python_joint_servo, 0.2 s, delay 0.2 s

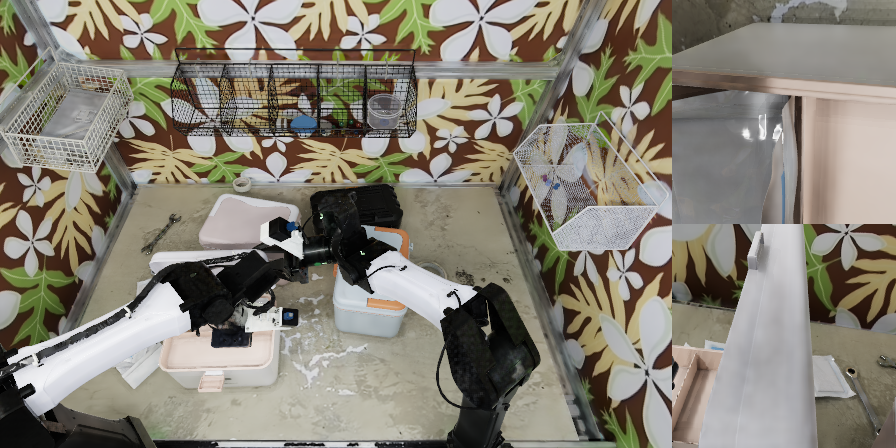R joints 34 102 73 8 -54 -26, 310 89 247, -4 98 -21, 99 7 14, 42. L joints -47 83 70 -66 -12 42, 220 126 151, 26 2 -96, -96 -2 -26, 1. Camera -106 -59 876, 63 0 -78, 0 -100 0
right.servo_j([0.597, 1.784, 1.279, 0.141, -0.949, -0.448])
right.gripper.move(0.042)
left.servo_j([-0.817, 1.441, 1.216, -1.158, -0.210, 0.740])
left.gripper.move(0.001)

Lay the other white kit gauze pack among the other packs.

right.gripper.move(0.041)
left.servo_j([-0.866, 1.442, 1.480, -1.456, -0.220, 0.684])
left.gripper.move(0.000)
